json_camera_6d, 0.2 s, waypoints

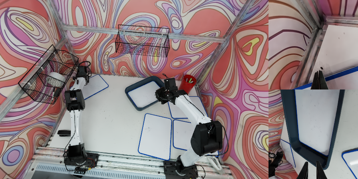R 161 45 877, -33 7 94, 41 91 8, 15. L -491 -95 1152, -49 -3 87, 87 2 49, 0. Camera 881, 3 -63 -78
{"right": {"position": [0.161, 0.045, 0.877], "rotation": [0.848, -0.416, 0.329, 0.413, 0.907, 0.083], "gripper": 0.015}, "left": {"position": [-0.491, -0.095, 1.152], "rotation": [0.036, -0.999, -0.016, 0.869, 0.023, 0.494], "gripper": 0.000}}

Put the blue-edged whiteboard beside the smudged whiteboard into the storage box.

{"right": {"position": [0.150, 0.102, 0.880], "rotation": [0.861, -0.381, 0.336, 0.393, 0.919, 0.036], "gripper": 0.004}, "left": {"position": [-0.491, -0.091, 1.157], "rotation": [0.038, -0.999, -0.019, 0.871, 0.024, 0.490], "gripper": 0.000}}
